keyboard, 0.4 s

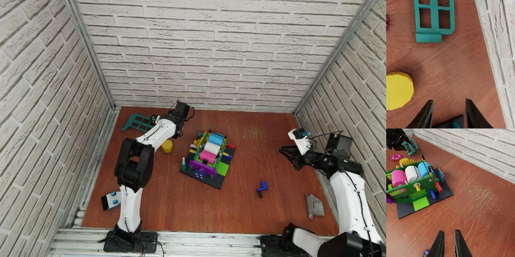R 385 654 408, -53 54 65, 78 0 63, 15. L -76 782 610, -17 80 57, 37 -49 79, 40. Camera 905, 3 79 61, 100 -4 0

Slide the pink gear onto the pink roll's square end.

R> x1 L> a29 f4 s13 k1 q7 j12
